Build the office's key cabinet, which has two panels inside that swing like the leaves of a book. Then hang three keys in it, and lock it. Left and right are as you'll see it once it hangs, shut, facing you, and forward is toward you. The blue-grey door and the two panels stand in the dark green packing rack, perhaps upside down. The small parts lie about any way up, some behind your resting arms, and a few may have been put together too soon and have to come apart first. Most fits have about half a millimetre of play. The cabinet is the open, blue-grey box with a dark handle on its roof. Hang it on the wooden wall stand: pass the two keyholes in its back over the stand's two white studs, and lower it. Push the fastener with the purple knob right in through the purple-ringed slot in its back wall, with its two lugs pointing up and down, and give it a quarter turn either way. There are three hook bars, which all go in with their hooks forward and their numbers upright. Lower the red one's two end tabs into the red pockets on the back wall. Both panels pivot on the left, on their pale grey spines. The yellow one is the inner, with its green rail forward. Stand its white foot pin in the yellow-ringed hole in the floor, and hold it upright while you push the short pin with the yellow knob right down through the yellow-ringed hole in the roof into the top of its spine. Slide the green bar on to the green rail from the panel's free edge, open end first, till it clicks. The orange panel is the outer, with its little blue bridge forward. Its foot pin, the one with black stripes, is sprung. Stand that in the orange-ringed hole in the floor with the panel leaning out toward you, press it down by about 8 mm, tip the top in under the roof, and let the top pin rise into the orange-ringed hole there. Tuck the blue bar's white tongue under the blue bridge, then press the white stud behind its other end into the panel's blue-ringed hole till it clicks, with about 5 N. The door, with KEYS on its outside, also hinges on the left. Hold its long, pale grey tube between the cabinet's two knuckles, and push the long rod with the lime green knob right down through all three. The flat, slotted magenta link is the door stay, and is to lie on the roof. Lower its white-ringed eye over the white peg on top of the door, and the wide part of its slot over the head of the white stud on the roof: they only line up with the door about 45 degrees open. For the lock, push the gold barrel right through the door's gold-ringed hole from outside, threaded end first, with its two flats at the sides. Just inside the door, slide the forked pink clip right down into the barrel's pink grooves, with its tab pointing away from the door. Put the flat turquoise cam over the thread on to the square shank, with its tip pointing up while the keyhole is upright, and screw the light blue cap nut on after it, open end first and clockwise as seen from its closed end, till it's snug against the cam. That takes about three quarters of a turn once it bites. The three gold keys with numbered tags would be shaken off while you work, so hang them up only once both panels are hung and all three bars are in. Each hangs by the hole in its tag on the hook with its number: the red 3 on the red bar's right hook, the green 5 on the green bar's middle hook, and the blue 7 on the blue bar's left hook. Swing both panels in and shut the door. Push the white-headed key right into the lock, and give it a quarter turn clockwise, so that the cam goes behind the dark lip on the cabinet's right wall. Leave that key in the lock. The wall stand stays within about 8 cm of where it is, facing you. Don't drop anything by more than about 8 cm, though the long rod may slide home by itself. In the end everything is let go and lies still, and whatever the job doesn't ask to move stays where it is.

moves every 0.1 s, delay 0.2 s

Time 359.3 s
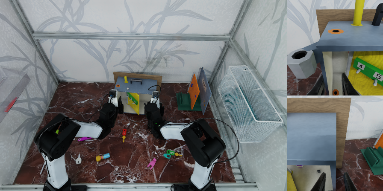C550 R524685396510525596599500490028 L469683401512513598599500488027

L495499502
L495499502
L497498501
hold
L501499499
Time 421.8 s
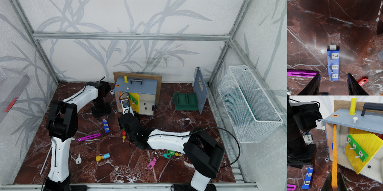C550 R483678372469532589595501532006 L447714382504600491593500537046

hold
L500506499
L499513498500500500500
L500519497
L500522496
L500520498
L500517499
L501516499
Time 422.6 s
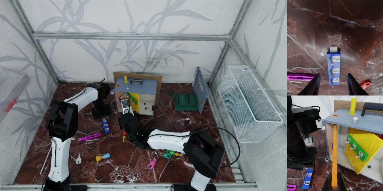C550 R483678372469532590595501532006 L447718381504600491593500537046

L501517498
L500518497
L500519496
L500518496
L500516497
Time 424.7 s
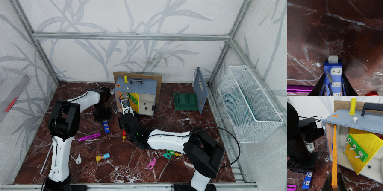C550 R483678372469532590595501532006 L447724380504600491593500537025

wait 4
L500489499499499500490
L500479497
L506474506503496494490
L512472517508493489490
L516471521512490483490
L518469524515487479490
L517468523516486477490
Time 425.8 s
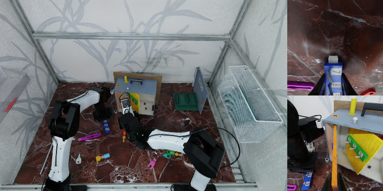C550 R483678372469532590595501532006 L449723381508599491591496541025

L517470522515486475490
L518472522514487474490
L519472522514488474490
L518469522515489473490
L519465522516490472490
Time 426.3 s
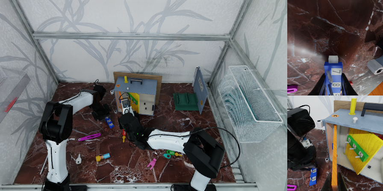C550 R483678372469532590595501532006 L452719384532595505579470554025

L518462522517491471490
L518460523518493471490
L518459521519495471490
L518457520519496470490
L518455518520498470490
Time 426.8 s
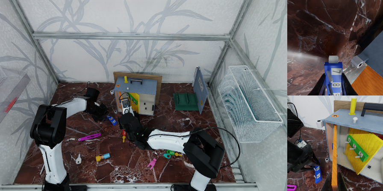C550 R483678372469532590595501532006 L456716387555581520559445560025

L517452517521500470490
L517449514522502470490
L516446510523504470490
L516444506525506471490
L515442502526508472490
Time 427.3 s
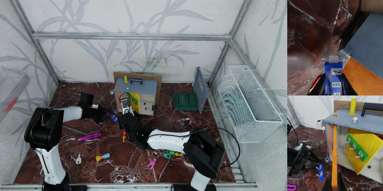C550 R483678373469532590595501532006 L460712387575558531535425555025

L514440498528511474490
L512439495529512476490
L511440491530514479490
L510442486531515481490
L511446481531517483490
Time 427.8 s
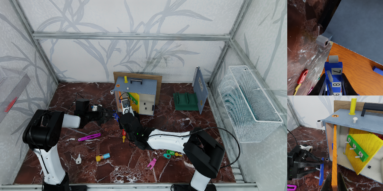C550 R483678373469532590595501532006 L464703385590529534515409539025

L511451477531517485490
L511460478528516489490
L511466478525514491490
L512472488520511494490
L513477495515508496490
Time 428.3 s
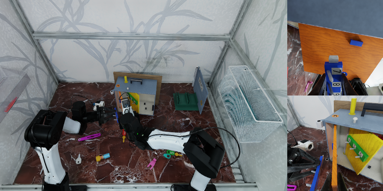C550 R483678373469532590595501532006 L468692379597507525503401515025

L513482501512506498490
L511482505511505498490
L508482506511504499490
L507484506510503499490
L507484505510503499490
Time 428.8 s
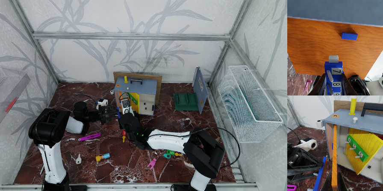C550 R483678373469532590595501532006 L472691379598503520501400510025

L508485506509503499490
L508487507509503499490
L506487506508502499490
L504488504508501499490
L502487502508501499490
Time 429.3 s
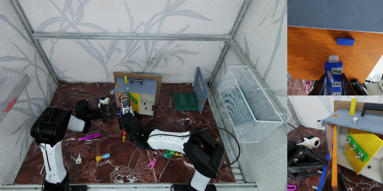C550 R483678373469532590595501532006 L474690381598502518501400508025

L502487502508501499490
L502488502508501499490
L502487502508501499490
L502488502507501499490
L501490502506501499490
L500493501505501499490
L500496500503501500490
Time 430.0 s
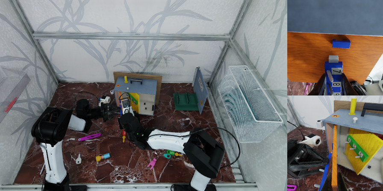C550 R483678373469532590595501532006 L475688381598501518500400504025

L500498499
hold
hold
hold
hold
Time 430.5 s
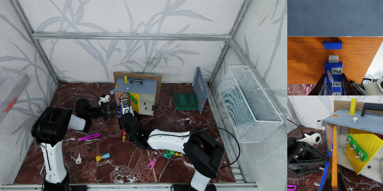C550 R483678373469532590595501532006 L475686381599500517500400501025

hold
hold
hold
hold
hold
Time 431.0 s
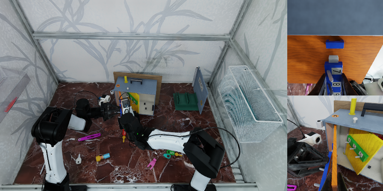C550 R483678373469532590595501532006 L475687381599501517500400502025

L500498500
L500498502
L501498504
L502498506501499499490
L502499507
L501502505
L501504504
